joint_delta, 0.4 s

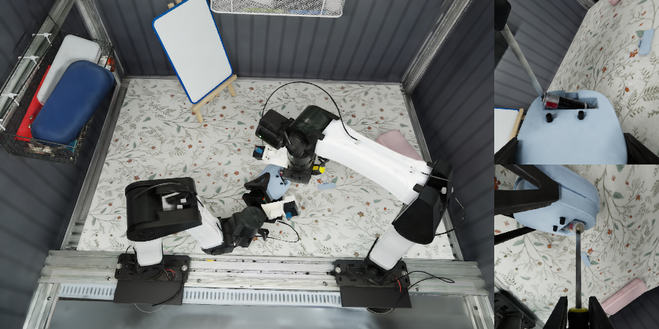R joints 53 97 93 -84 18 -21, 223 -89 197, 25 -15 -96, 93 -24 28, 17. L joints -75 103 25 65 -46 46, 212 -25 105, 87 -46 -18, -40 -45 -80, 88. Camera -169 45 885, 51 0 -86, 3 -100 1

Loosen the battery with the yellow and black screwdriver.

R495513538476497494483 L499500499494498499459
